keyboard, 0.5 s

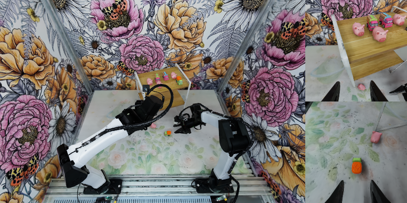R 161 815 446, -77 64 -3, -3 0 100, 44. L -26 542 455, 1 43 90, 100 1 -1, 44. Camera 893, 1 77 64, 100 -1 0

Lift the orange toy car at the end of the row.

R> x1 L> a48 f34 w7 i2 e5
